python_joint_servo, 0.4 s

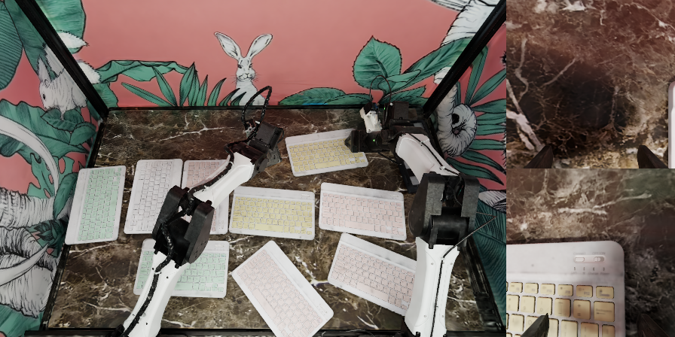R joints -3 142 113 -31 -20 -5, 590 -292 22, 49 29 -82, 15 -96 -24, 66. L joints -30 146 119 -31 -11 -45, 538 14 23, 55 -11 -83, 22 -94 27, 66. Camera 38 31 865, 48 2 -88, 0 -100 -2
right.servo_j([-0.059, 2.479, 1.971, -0.548, -0.341, -0.082])
right.gripper.move(0.066)
left.servo_j([-0.518, 2.541, 2.084, -0.546, -0.195, -0.780])
left.gripper.move(0.066)

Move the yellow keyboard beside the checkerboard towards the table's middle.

right.servo_j([0.022, 2.456, 1.890, -0.531, -0.322, -0.010])
left.servo_j([-0.515, 2.564, 2.055, -0.565, -0.182, -0.776])
